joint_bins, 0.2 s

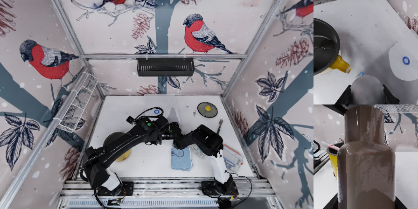R joints 42 126 55 69 -49 -1, 281 121 112, -2 100 -2, 100 2 -2, 58. L joints -49 89 84 -79 -43 -106, 272 161 225, 56 41 -72, 77 -58 27, 42. Camera -98 64 897, 64 0 -77, -1 -100 0

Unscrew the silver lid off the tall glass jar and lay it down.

128 128 128 128 127 128 48 128 129 129 127 128 127 0
